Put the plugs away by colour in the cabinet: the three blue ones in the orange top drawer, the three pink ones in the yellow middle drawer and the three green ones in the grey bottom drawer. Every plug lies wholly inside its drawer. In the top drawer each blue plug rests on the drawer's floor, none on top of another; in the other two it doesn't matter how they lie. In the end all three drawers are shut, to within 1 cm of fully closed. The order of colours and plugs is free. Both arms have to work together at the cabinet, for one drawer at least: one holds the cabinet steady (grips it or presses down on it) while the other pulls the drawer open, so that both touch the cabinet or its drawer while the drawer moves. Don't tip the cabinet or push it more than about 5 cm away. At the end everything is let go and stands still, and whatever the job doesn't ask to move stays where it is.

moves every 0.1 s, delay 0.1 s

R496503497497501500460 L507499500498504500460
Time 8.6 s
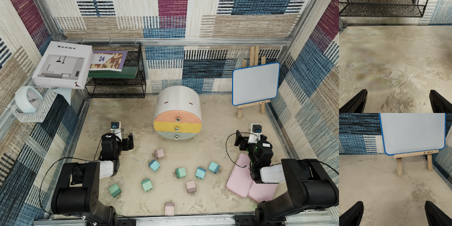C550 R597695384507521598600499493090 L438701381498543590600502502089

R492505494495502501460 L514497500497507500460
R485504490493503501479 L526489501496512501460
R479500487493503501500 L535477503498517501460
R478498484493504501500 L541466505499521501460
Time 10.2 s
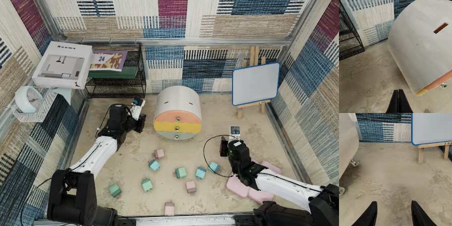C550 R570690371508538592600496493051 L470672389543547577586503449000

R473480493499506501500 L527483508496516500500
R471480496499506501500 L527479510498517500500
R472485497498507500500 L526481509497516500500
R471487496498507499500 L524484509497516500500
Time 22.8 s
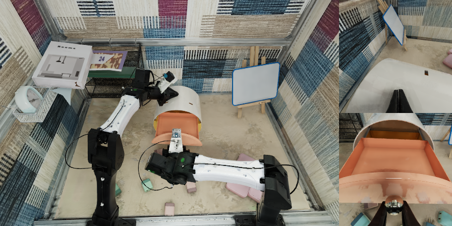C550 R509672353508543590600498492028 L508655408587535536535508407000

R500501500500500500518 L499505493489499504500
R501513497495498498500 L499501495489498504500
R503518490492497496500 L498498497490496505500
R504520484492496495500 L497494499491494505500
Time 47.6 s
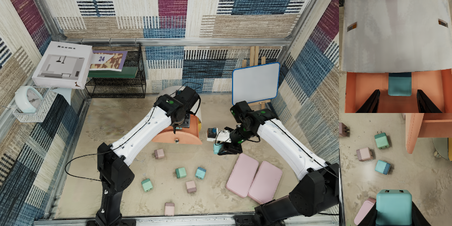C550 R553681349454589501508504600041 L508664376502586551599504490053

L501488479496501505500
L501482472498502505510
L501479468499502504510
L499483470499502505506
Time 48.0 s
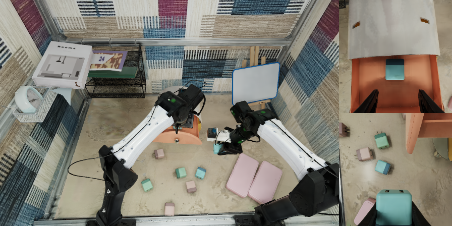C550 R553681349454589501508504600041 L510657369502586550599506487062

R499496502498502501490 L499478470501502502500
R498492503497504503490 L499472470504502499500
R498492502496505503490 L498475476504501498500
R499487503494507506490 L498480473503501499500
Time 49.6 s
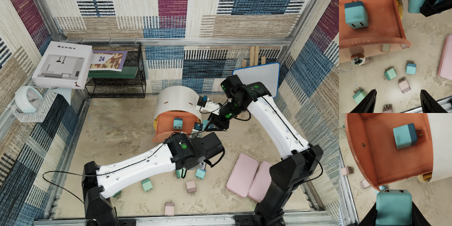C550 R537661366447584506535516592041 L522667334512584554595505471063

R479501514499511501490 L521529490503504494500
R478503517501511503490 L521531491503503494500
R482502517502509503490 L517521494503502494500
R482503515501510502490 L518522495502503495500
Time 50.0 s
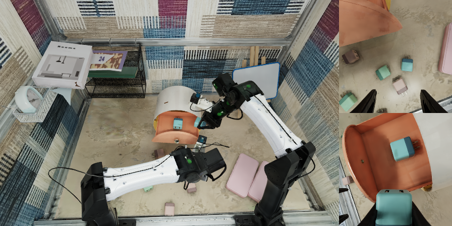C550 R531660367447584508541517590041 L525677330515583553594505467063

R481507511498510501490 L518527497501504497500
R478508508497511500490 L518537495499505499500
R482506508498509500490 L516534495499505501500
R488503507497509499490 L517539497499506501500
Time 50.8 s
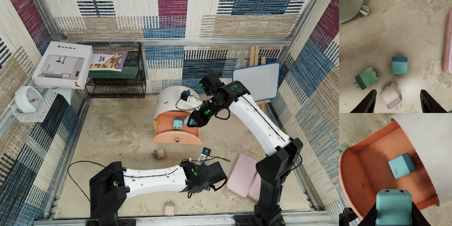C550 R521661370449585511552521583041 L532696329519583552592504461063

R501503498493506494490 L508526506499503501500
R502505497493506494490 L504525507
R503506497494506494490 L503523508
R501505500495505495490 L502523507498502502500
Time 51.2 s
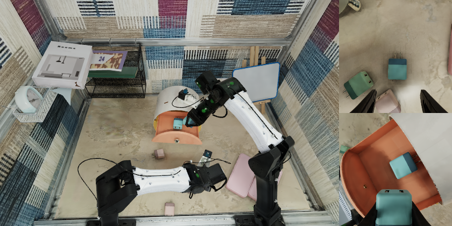C550 R520661369453588508556523579041 L534703331519584552592504460063

R501505501496504496490 L502522505498502502500
R501508500496504497490 L501517502498502502500
R501511500496504497490 L501513500499502502500
R501512499497503497490 L500511500499502502500
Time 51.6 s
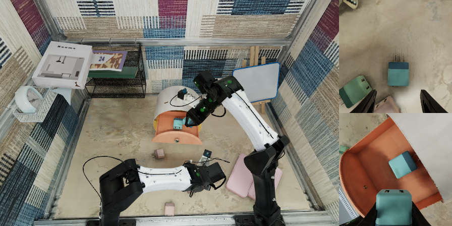C550 R520661369456590507559523577041 L534706332519584551592504460063

R501514500497502497490 L500511500499502502500
R500515500498502497490 L499511500499502502500
R499511502 L499511499498502502500
R499508503 L499510499498502502500
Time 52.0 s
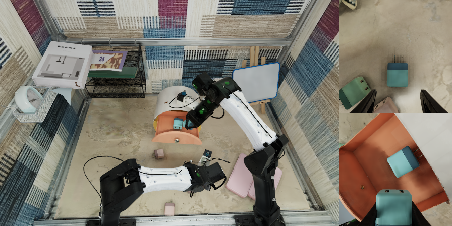C550 R521665368459591504561524576041 L534707333519584551591504460063

R499502503 L499506499
R500498503 L500503500
R500497502
R500497502
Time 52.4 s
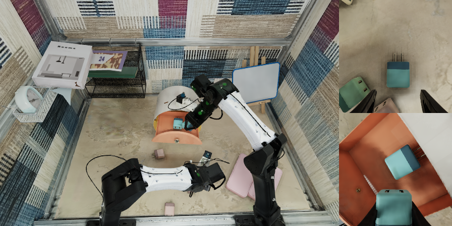C550 R520667368460591503561524576041 L534709332518585550591505458063

R501497502
R501497501
R501496500
R501494500
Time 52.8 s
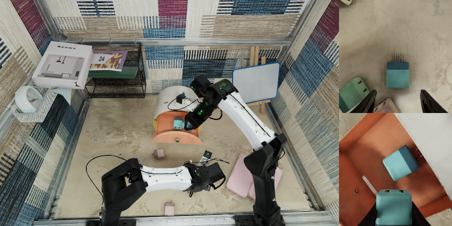C550 R520667369460592504562524575041 L534709332518585550591505458063

R500495500
R500497500
hold
hold
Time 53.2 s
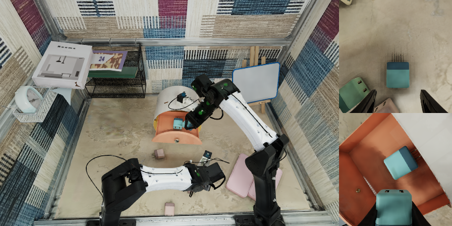C550 R521666369459591505562523575041 L534709332518585550591505458063

hold
R497503499497505502490 L503505503501500499500
R495505499494511503490 L506510507
R495508497493511503490 L507515509
R495508496494510503490 L507516510
R495507496495507503490 L507513509
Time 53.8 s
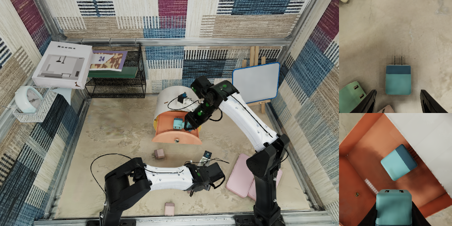C550 R520668368459591505568526569041 L535713334518585550591505459063

R495504497496505503490 L507508506
R495503498498503503490 L506507505
R495505498498501502490 L505506504
R496507497 L503507504
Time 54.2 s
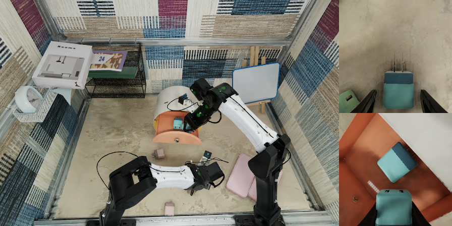C550 R520670368459591505571529564041 L536716336518585550591505459063

R496507497 L503508504500500500500
R497509497 L503508504
R497506497 L503506503
R496502498 L504501503
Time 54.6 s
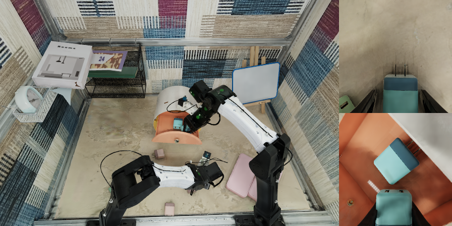C550 R520673367460591504572529563041 L536719337517585550591505459063

R496499499 L503500502
R497498498 L503500501
R498499498 L502500500
R498499497 L502500500
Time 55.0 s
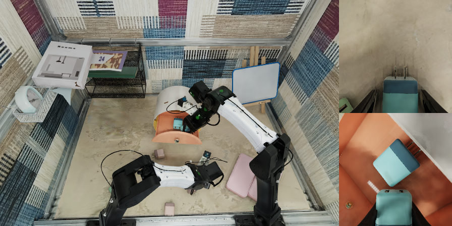C550 R519673368459591505572529564041 L536719338518585550591505459063

R498499497
R499500498
hold
hold
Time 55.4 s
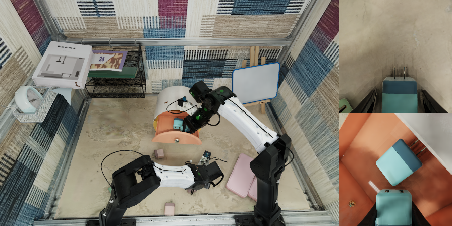C550 R519673367458591504571530564041 L536719338518585550591505459063

hold
hold
hold
R500500500499500499514 L501500500499500500468
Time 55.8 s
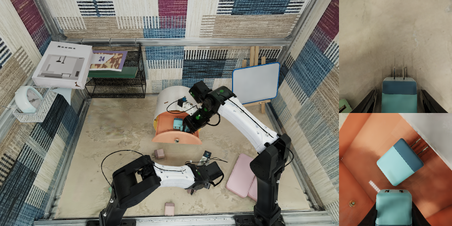C550 R519673367458591503571531564041 L536719338518584550591505459063

R500500500499500499514 L500500500500500500468
R500500500499500500511 L499500500500500501482
L498500500500500501491
L498500500500500501491
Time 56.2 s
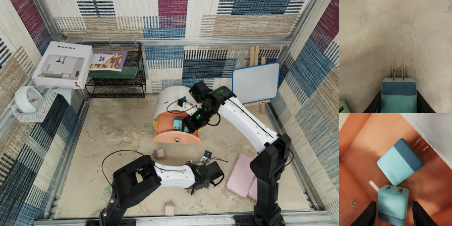C550 R519673367458590503571531564053 L537719338519585550591504459041

L498500500500500501491
hold
R500503501
R502500499
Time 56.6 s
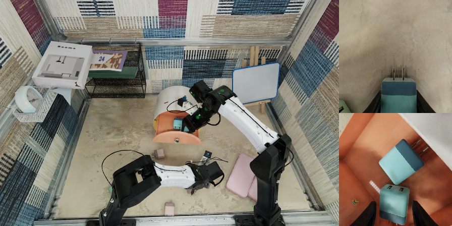C550 R519672367457590503571531564053 L537719338519585550591504458041

R504495497498500498500
R506492497498500498500 L498494496500500502490
R506491498497500497500 L497488491499501503490
R508495499496500497500 L504480482500506503490
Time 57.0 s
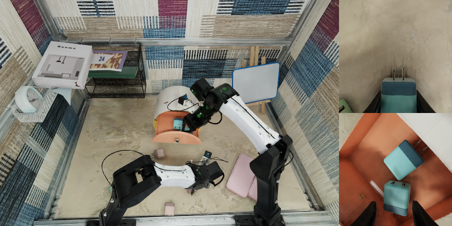C550 R519667366457590504570531564053 L536719337517586549591506458041

R508497499496500496500 L511471474501510501490
R507498501497500497500 L518469466502514500490
R505497502499500498500 L521467465502515499490
R504499504 L520468471502514497490
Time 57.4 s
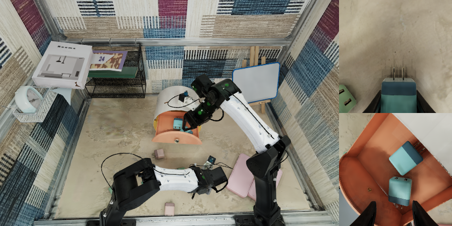C550 R519663366457590503571531564053 L537717330515587546585512449041

R504502504500500499500 L516471477502512497490
R503504505 L513474481501510496490
R503505504 L513475483501508495490
R502504504500500498500 L514475485501507494490
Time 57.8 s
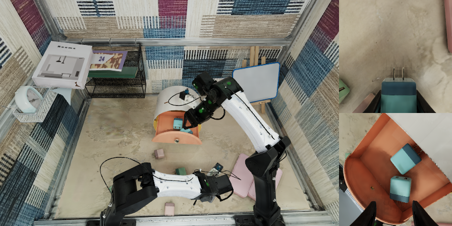C550 R520661366457590504571531564053 L540715322517588544577515439041

R502504504 L514475487501506494490
R502506505 L514475489501505493490
R502507505500501498500 L514475489501505493490
R502506505 L513476489501505493490
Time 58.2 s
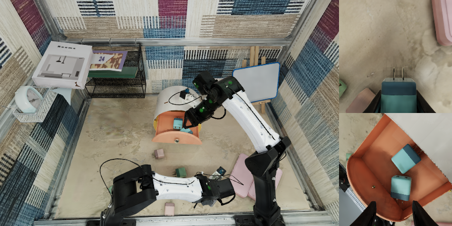C550 R520660366456590505570531564053 L541714319518589543574516435041

R502506505 L513476490501505492490
R502506505 L513476493501503492490
R502506505 L512477496501502492490
R502507505 L512479497501501492490
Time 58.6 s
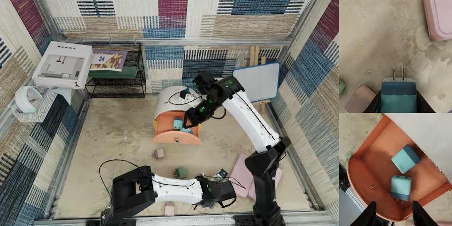C550 R520659366456590505570531564053 L541713317519589542572517432041

R503507506 L512479497501501492490
R503507506 L512478497501501491490
R502507505 L511480498501501492490
R501506504 L510486499501500494490
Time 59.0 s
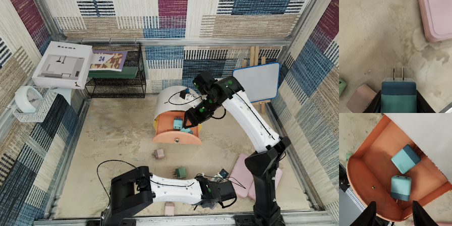C550 R520660366456590505571531564053 L542711316521588542571515432041

R501504504 L507494500500500496490
R501502502 L503501500
L500503500
L499504500
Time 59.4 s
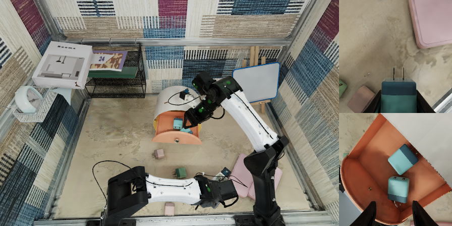C550 R520661367458591505571530563053 L545707316526587543572512432041

L498504500
L498504500
L497504500
L497504500
L497504500
L497504500
L497503500
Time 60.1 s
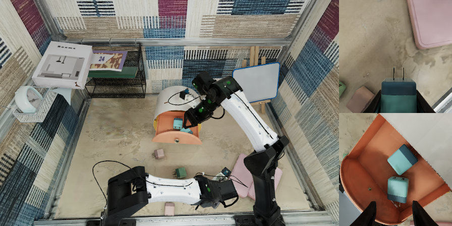C550 R520661367458591505571530563053 L545707316526587542572512431041

L498503500
hold
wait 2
R499497501503501501500 L496497486500507504490
R498493503505502502500 L493494471500514508490
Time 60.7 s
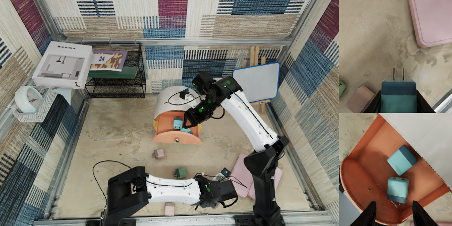C550 R520662367458591505571530563053 L544708316526587542572512431041

R499491503506502502500 L492494471499514508490
R499485504508503503500 L486486471499518509490
R499483503509504503500 L482479476498521509490
R497482503511505504500 L472472486498521509490
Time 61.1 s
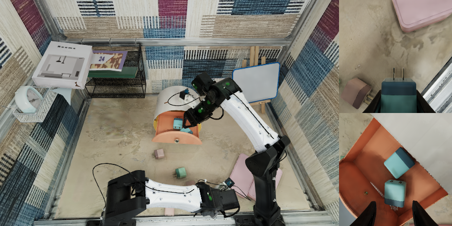C550 R520663369458590509573528563053 L543707308526589537560516421041

R494481504512505505500 L464470493497520509490
R492481503512505506500 L457472499497517509490
R492480503512506507500 L454474504496514508490
R493482503512506506500 L454477506496511508490
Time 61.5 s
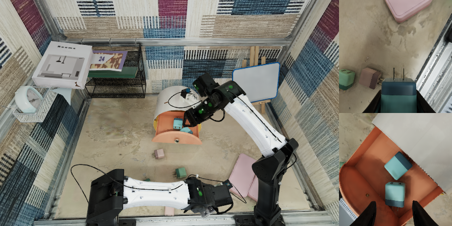C550 R520661369456588517575525561053 L535698306528591531545516412041

R496484499510506505500 L455478507496509506490
R497485496509505503500 L457478507496508504490
R500487493507506502500 L456477508496508503490
R499487495506504502500 L467483505497506503490
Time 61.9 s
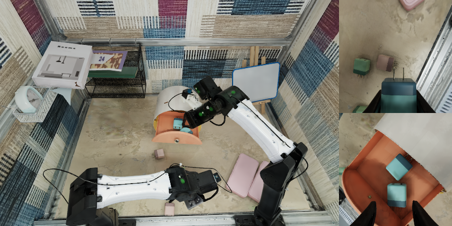C550 R519659368456586526578522559053 L521689310527593526539514409041

R500485495506504502460 L467484503497506502490
R499483495507504501460 L464485503496506502490
R499482492507505501465 L458482506496505502490
R499483493506504501485 L467484504497504501490
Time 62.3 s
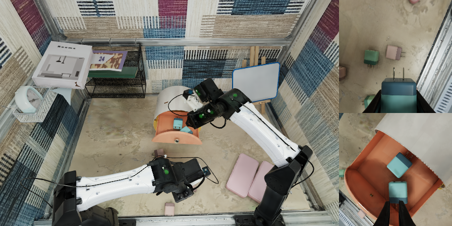C550 R519657366457585530580520557004 L511683314528593524537512408041

R500483493506504501500 L467485501497505501490
R501484493505503500500 L465487500497505501490
R500484491505503500500 L458484503497505500490
R500485492504502500500 L467487499497505500490
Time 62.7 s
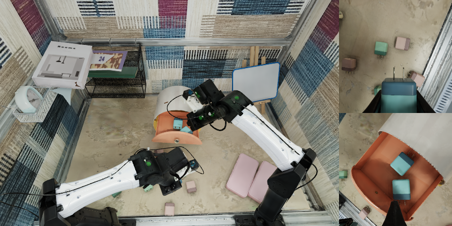C550 R519655364458584533581518556000 L501677317530592523537511408041

R502487491504502500500 L469484498498506500490
R503488491504502500500 L469483498498507500490
R503488489504502500500 L465476503499507498490
R502490491503502500500 L475477501500506497490
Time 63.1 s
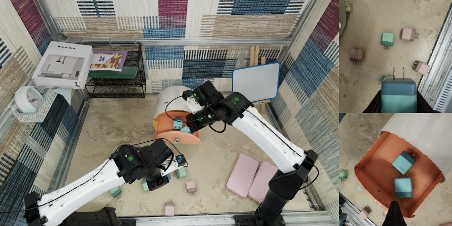C550 R518654362459584535581516556000 L492674318531593522535510407041

R501491492504502500500 L478474502500508496490
R501492493505503501500 L477474505499509497490
R500491493505503501500 L479476507499508498490
R500489493506503502500 L483475512500510498490
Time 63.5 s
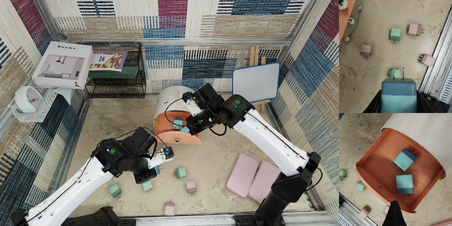C550 R519654359461584536582514555000 L483667322534591523535511407041

R500488493507504503500 L488477516499512498490
R501490493507504502500 L490479518498511497490
R501491492507504502500 L494479523500511496490
R501490493507504503500 L499480524502511495490
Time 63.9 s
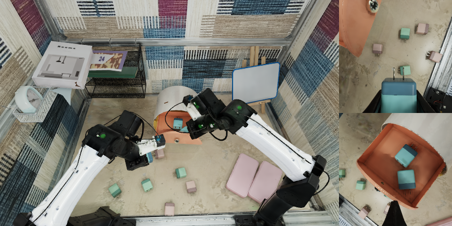C550 R519654356462583540583512554000 L477660331535591523532512406041

R502492493507505503500 L501479530503510494490
R501491495507504503500 L502482524503509494490
R501491494508505503500 L504484527502508494490
R501493493508505502500 L506486529502507494490
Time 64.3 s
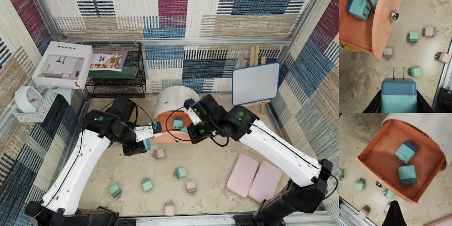C550 R520654353463582544584510553000 L476655342539589524526515405041

R502495490508506502500 L507486537502506493490
R502493493507505502500 L506490530501506494490
R502495494508506503500 L510492530501506493490
R501497494508506503500 L514492532502507493490
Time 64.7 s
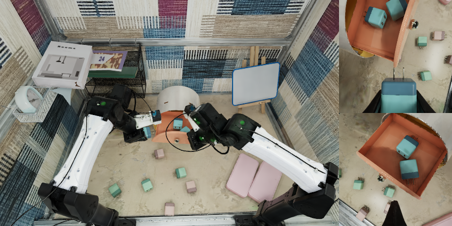C550 R521656349465581547586507551000 L476654353542587525525515404041

R500500491508505503500 L516492538502507492490
R499496494507505503500 L513494529502506493490
R498500495508505504500 L518500527500508493490
R497504494508506504500 L524502525499511492490
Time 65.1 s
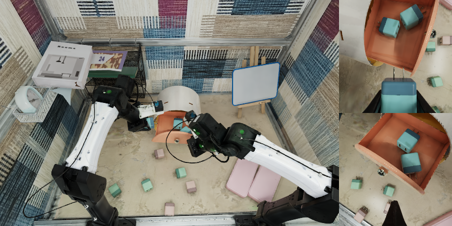C550 R521659345466579552587505549000 L479654365546586524520516403041

R498504494507505504500 L523500522500510493490
R496506495507505504500 L526507511495513493490
R495508497508505505500 L529510501493515494490
R496513496508505504500 L533508495492518493490
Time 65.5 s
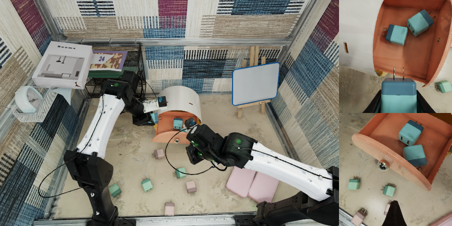C550 R521665342468578554588503548000 L483657373550584520514515402041

R496513497507504503500 L532510489491518494490
R496505500507504504500 L524507486492514494490
R497500502506504504500 L518505485493511495490
R497498501506504504500 L514503485494508496490
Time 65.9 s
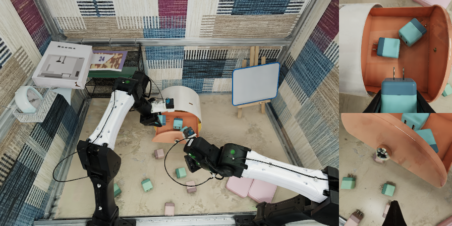C550 R520673339470577556588500547000 L491661373554584508500509400041

R498498501506504503500 L513504486493507496490
R499499501505503503500 L512506487493506497490
R500499501505503503500 L511508489493505497490
R500498501504503502500 L509509491494504497490
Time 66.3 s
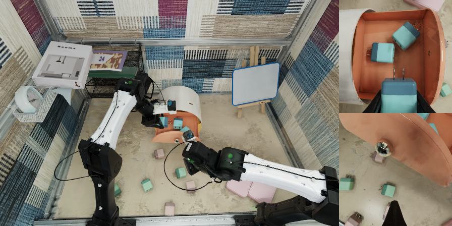C550 R520676339471576558589499546000 L493662371555584504496508400041

R500498500504502502500 L509511491494503497490
R499497500504502502500 L508511492494503497490
R500497501504502502500 L508505494496502496490
R500494502504502502500 L508500495498502496490
